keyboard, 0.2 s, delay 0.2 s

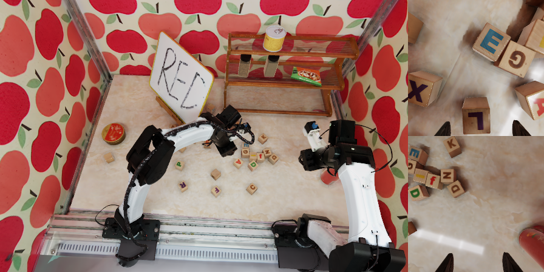R 346 775 364, -10 91 41, 97 0 23, 48. L 86 898 473, 30 94 14, 41 0 -91, 55. Camera 955, -1 86 51, 100 1 0

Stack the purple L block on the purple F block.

L> f8 w1
